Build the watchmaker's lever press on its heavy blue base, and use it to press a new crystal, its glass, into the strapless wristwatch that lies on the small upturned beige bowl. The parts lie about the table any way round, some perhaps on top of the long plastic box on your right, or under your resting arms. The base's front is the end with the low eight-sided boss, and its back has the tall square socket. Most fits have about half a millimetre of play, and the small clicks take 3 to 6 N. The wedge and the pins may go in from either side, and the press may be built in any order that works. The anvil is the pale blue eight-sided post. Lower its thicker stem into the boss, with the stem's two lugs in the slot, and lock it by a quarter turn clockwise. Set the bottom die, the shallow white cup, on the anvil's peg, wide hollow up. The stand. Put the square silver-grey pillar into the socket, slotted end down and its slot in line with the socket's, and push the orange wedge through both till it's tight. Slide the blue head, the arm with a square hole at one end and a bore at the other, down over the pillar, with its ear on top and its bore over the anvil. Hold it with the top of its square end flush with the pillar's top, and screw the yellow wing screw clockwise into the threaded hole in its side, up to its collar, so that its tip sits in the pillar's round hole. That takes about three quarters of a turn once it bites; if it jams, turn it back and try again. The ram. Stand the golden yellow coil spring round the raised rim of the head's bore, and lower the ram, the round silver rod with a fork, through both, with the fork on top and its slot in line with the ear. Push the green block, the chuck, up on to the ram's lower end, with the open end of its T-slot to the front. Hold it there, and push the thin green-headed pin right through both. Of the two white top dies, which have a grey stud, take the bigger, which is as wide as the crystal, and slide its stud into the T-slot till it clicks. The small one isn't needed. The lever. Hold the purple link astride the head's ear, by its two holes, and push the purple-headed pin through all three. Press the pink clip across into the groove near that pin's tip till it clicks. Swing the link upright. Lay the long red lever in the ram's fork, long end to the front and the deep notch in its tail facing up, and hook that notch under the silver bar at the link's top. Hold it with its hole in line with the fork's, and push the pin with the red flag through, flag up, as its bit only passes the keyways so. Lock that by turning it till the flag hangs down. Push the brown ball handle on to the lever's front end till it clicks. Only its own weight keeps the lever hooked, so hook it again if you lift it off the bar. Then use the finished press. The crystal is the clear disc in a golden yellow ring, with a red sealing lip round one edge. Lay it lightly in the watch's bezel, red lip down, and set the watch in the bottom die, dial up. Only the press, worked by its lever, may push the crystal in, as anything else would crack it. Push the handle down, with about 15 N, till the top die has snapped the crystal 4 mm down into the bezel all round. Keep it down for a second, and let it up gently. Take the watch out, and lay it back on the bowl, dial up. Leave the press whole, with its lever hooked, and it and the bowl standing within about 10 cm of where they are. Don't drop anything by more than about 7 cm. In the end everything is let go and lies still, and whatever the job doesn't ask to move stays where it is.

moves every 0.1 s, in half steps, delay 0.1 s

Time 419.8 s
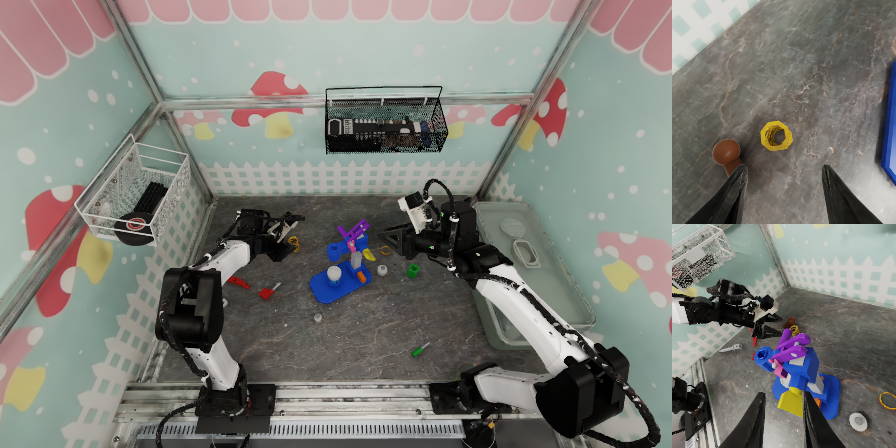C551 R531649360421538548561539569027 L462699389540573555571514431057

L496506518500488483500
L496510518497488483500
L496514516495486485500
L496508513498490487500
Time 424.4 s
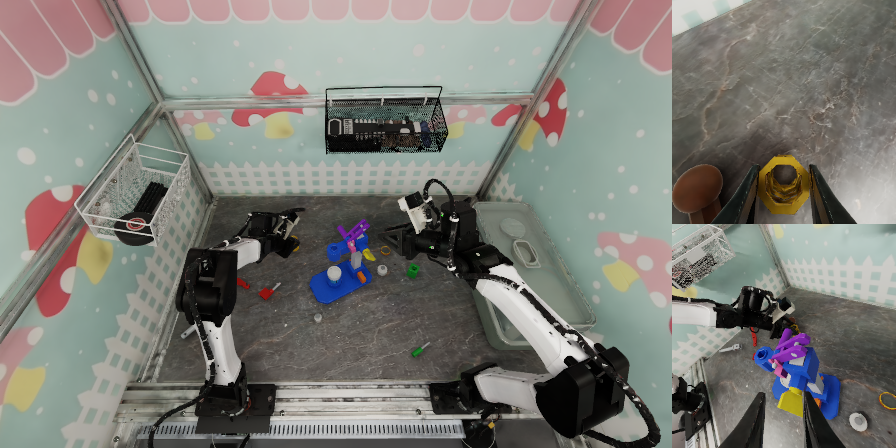C551 R531649360421538548561539569027 L465711400541571557581501441035

hold
L500500497500500500507
hold
hold
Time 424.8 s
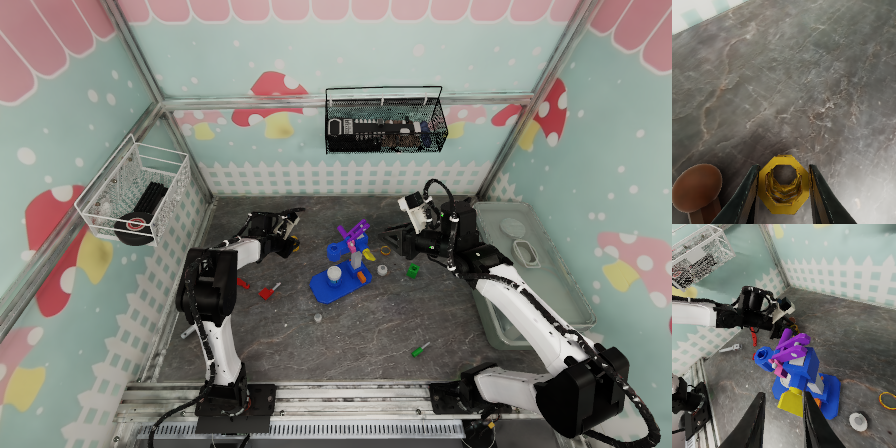C551 R531649360421538548561539569027 L465711400541572557581500441035

hold
L500488494497500500500
L500474489493500502500
L501452484492502500500
L504430482494502500500
L516400471497506500500
L530386460500512500500
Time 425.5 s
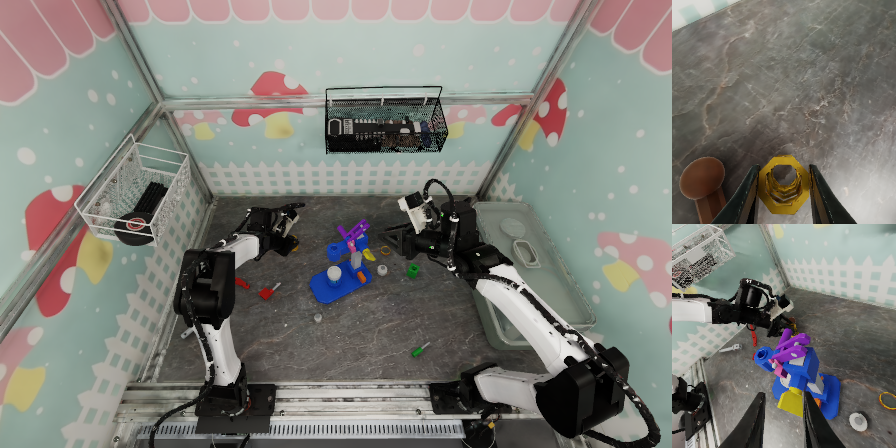C551 R531649360421538548561539569027 L465707398541574553581498441035

L545382447500516500500
L551386438497520500500
L553396429496520502500
L553402427494522500500
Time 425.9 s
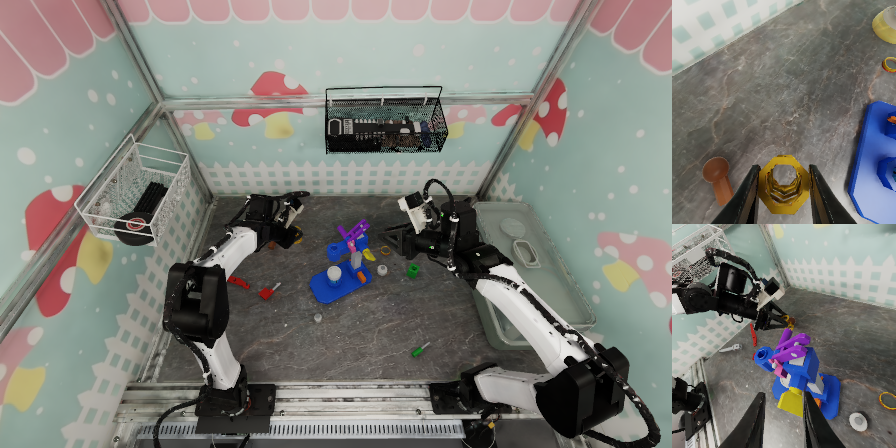C551 R531649360421538548561539569027 L471688393544573552577500436035

L555406422494522500500
L555406422494522500500
L555404422497522500500
L556404421497524500500
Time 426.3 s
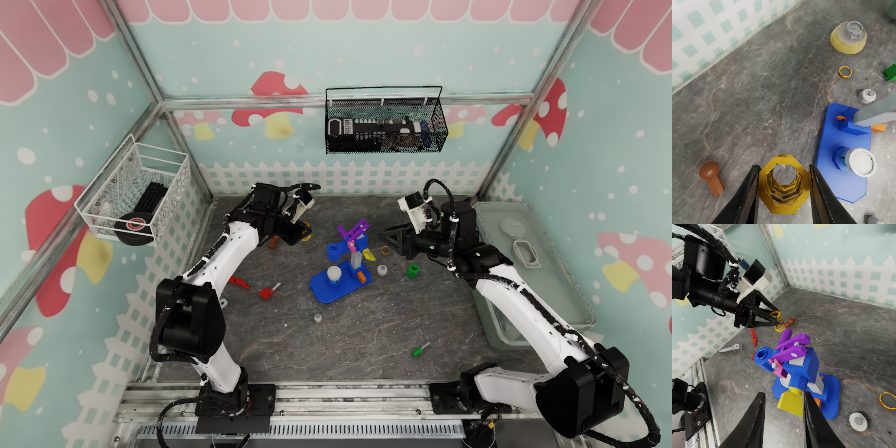C551 R531649360421538548561539569027 L481673384549573548570500428035

L555408422497522500500
L552412425497522500500
L549422425497520500500
L546428428497520500500
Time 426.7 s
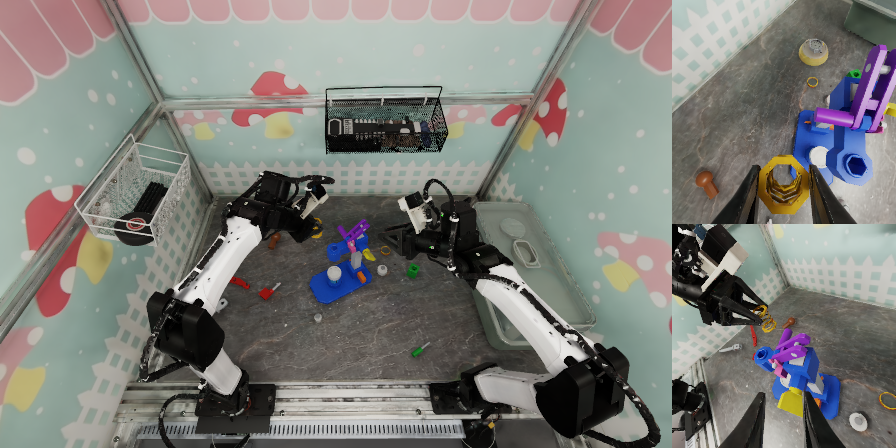C551 R531649360421538548561539569027 L490658375554572543561501421035

L551432429499520499500
L555432434503522497500
L545466449506516497500
L532500467503512497500
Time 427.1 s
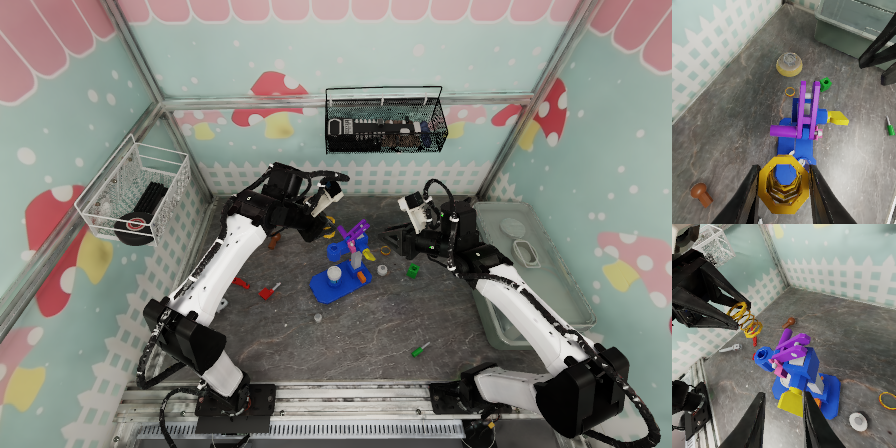C551 R531649360421538548561539569027 L499648367559571538553502415035

L512528481
L506532494
L504522498
L504510498507502496500
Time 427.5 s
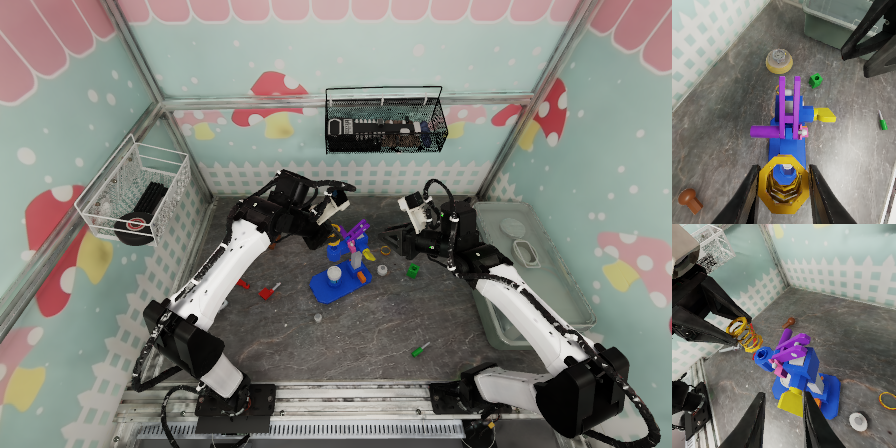C551 R531649360421538548561539569027 L502652363560572534549501413035

L504502496507502496500
L503502494506502497500
L503504494
L501508493503502497500
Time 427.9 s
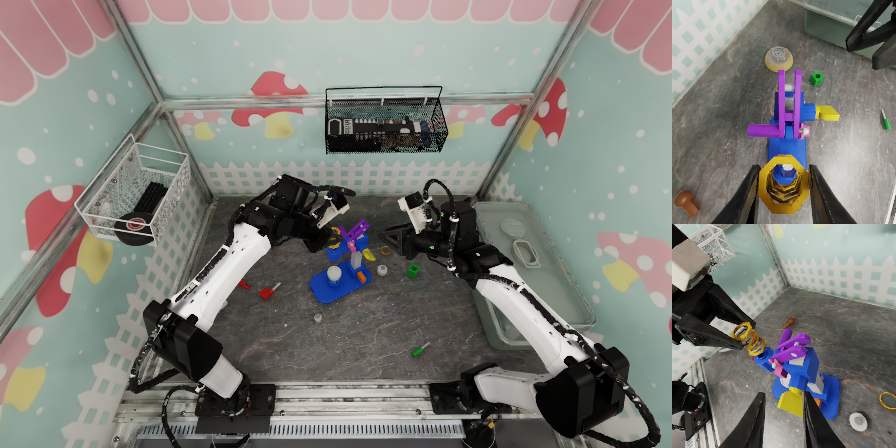C551 R531649360421538548561539569027 L502654363560572535549502413035

L501506493
L503500494
L503494494
L503492494
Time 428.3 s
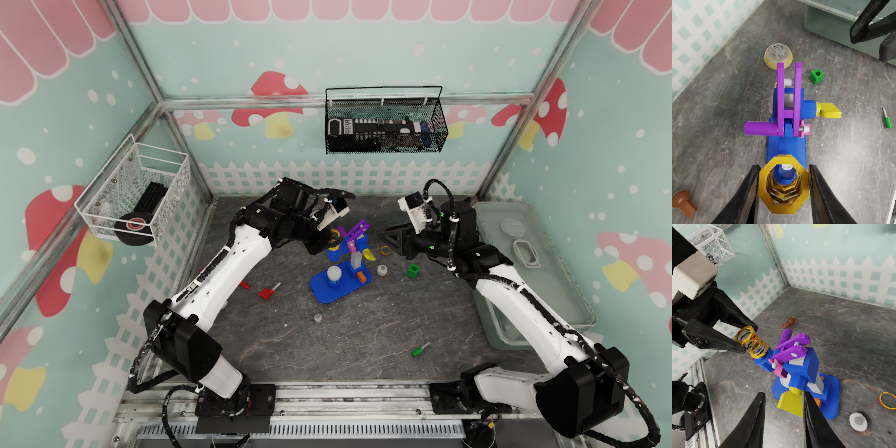C551 R531649360421538548561539569027 L502656363560573534549501413035

L503492494
L503492494
L503494494
L504496496
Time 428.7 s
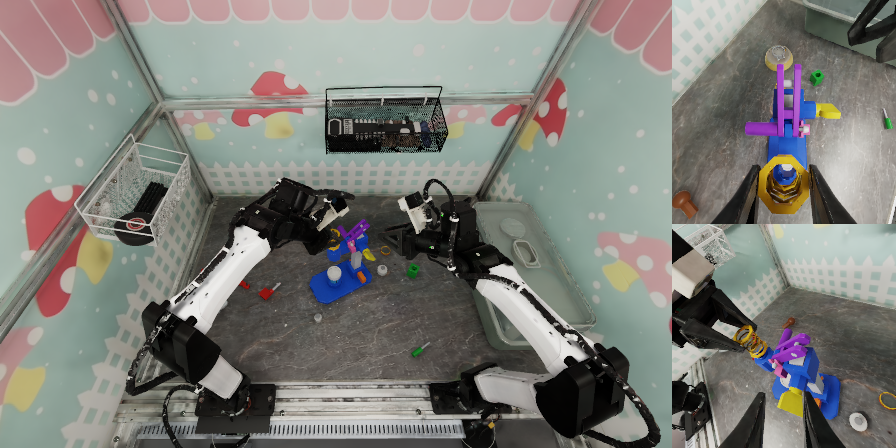C551 R531649360421538548561539569027 L502655362560572535549502413035

hold
hold
hold
hold
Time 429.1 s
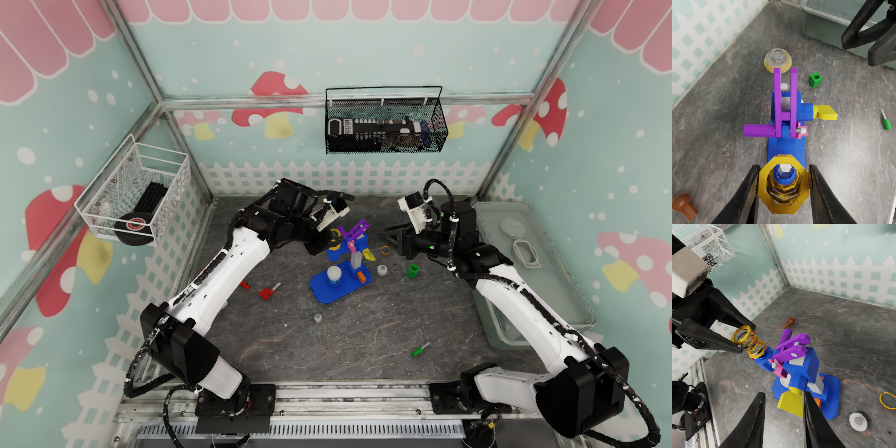C551 R531649360421538548561539569027 L502655362561571535548502412035

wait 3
L501506501
L503508503501500499500
L503512503
L501514501
L501506501
L500502500
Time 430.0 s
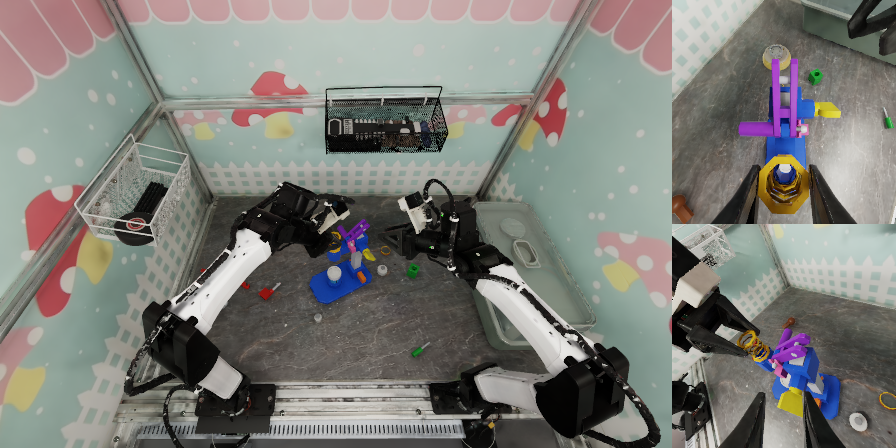C551 R531649360421538548561539569027 L502658362561571534548501412035

L500500500
L500502500
hold
hold
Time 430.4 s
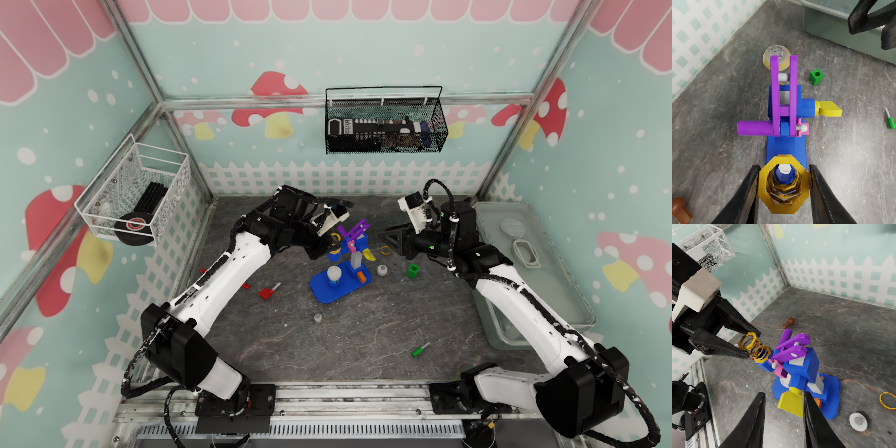C551 R531649360421538548561539569027 L502659362562570536548502412035

hold
hold
L500502500499500499514
L500500500499500499511
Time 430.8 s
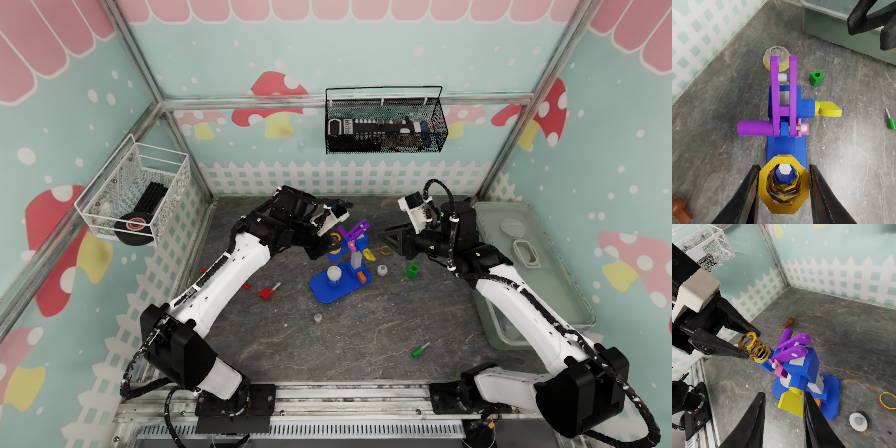C551 R531649360421538548561539569027 L502659362562570536548503412037

L499502499497500500507
hold
L490496493
L483492486496500504500
L470482474494502506500
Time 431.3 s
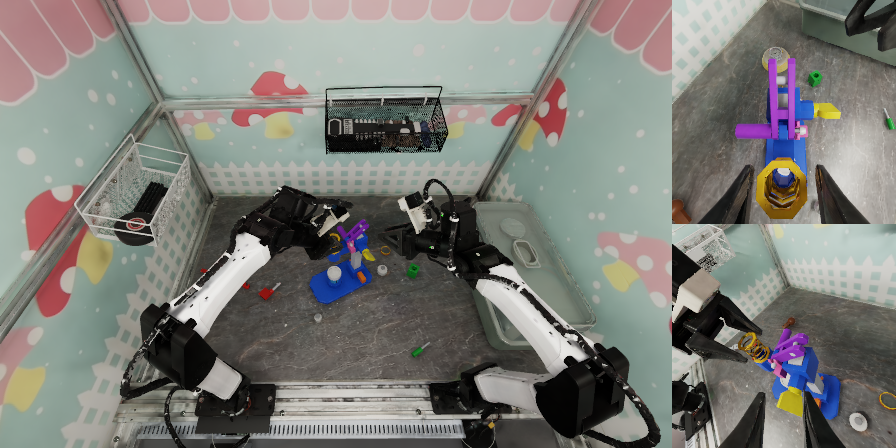C551 R531649360421538548561539569027 L503659362562570535547502412046

L455468463494504506500
L435458458495502509500
L420456457492502512500
L425468459490502513500
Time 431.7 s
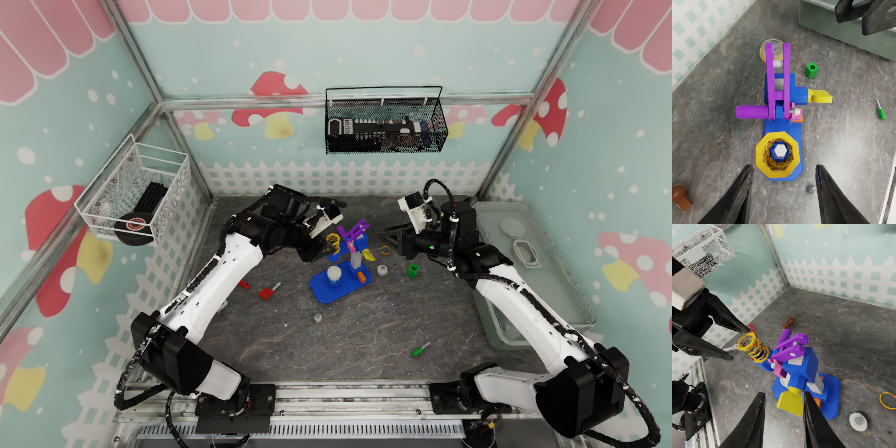C551 R531649360421538548561539569027 L497656358561572533547500412046

L423494462485502519500
L416516464479500525500
L413524467478500526500
L410530472477498530508
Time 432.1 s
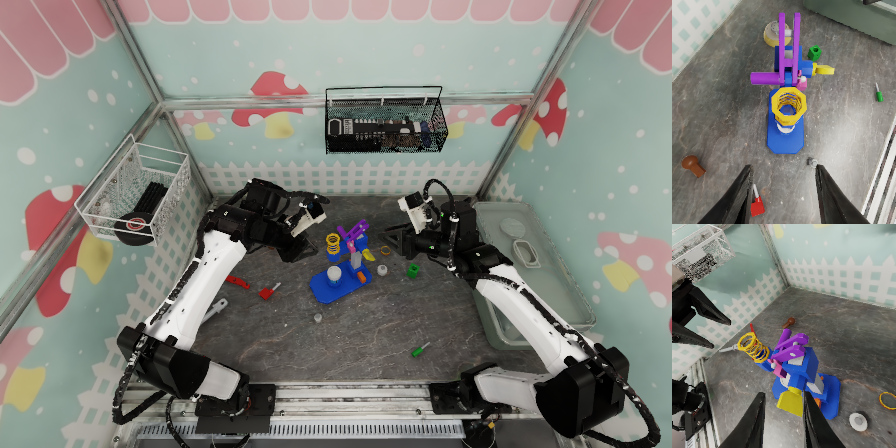C551 R531649360421538548561539569027 L485653354555578530549499413046

L409538477475496532508
L416542481475496532505
L410548484473496535500
L408548484473496537500
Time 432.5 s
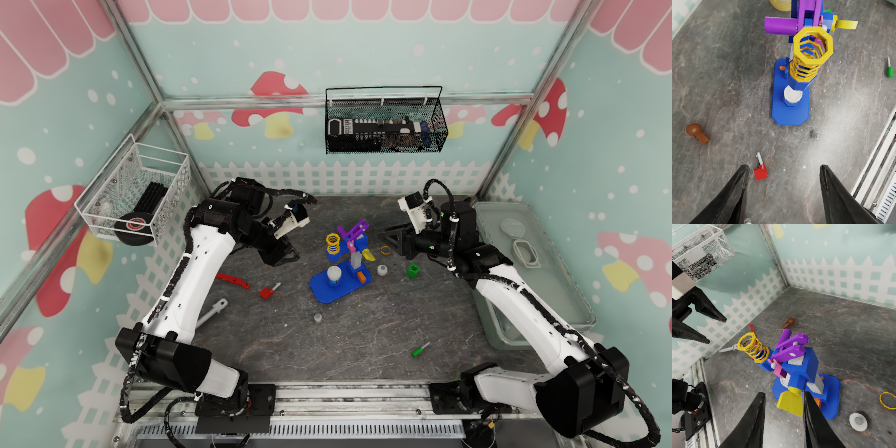C551 R531649360421538548561539569027 L473657352545586524552497415053

L415544485475496535500
L413546484475496535500
L410548481473496535500
L413546484474496533500
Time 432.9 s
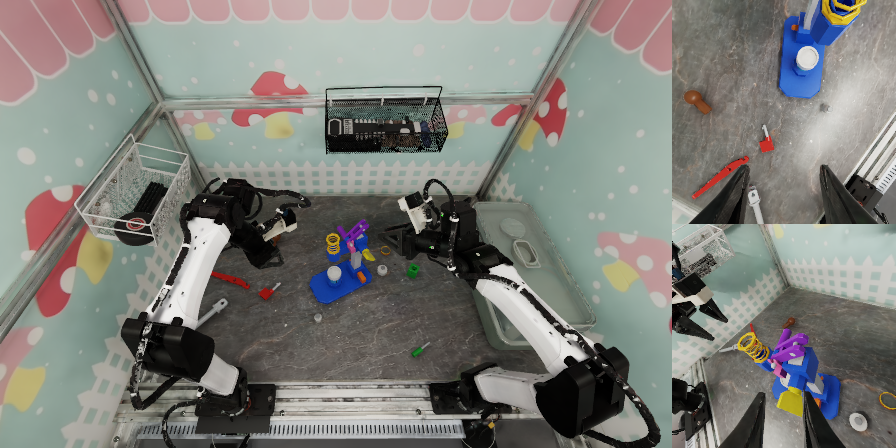C551 R531649360421538548561539569027 L461663352532593517556496417053

L410548484473496535500
L409548482473496535500
L413548481471496533500
L410552478468494533500
